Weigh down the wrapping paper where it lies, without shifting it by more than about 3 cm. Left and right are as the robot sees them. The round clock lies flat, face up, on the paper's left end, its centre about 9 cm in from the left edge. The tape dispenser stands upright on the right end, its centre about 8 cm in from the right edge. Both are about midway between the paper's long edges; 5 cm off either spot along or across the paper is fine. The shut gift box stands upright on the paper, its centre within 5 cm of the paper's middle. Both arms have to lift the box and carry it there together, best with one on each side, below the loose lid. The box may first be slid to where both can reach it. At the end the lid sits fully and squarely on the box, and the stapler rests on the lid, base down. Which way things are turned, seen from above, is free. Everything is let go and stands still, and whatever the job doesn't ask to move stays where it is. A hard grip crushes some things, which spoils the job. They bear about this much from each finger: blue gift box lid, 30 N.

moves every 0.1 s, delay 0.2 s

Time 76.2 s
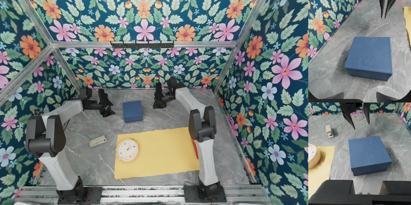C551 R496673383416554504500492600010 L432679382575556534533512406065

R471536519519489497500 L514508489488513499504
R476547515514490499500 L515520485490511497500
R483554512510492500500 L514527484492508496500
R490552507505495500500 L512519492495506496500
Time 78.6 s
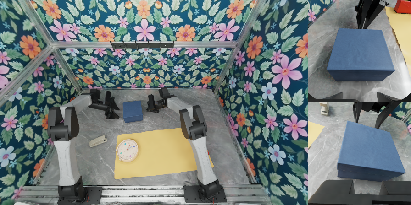C551 R484695388414551503484468593010 L437693380584553512518495402069

R499494501
R499494501
R499494501
R499494501
R499495501
R500495501
R500495501
R501495501
R497501501500502499500 L511507501499498501500
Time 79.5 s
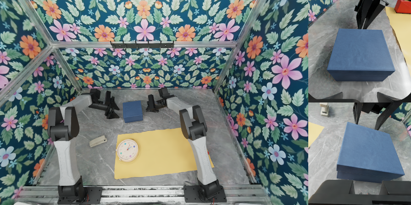C551 R484695388414550503484467593010 L437693380584553513518496402069

R494508500499503498500 L522515503498497502500
R489507501500504498500 L528516503498498502500
R487507502500504497500 L528514502498498502500
R481508497499502499500 L520511502499498501500
R475509492499499501500 L512511501499499500500
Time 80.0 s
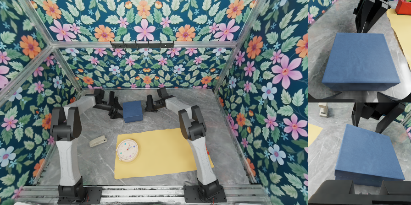C551 R480695387413550503484466593010 L446694382585552512516497401069

R478509491498498502500 L507510500
R478509489498497502500 L508510498500500500500
R478508488498496503500 L508508497
R479507487498496503500 L508507497
